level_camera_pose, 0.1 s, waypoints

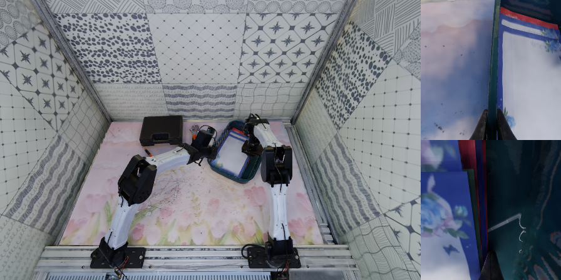R 217 872 570, 4 100 -7, 88 -7 -48, 0. L 14 826 587, 42 71 56, 89 -20 -40, 8. Camera 890, 0 78 62, 100 0 0
R554718392504600493588493452000 L503707397542571556589480460008

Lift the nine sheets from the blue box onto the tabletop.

R556709392491600503588509453013 L504706397543571556589480459003
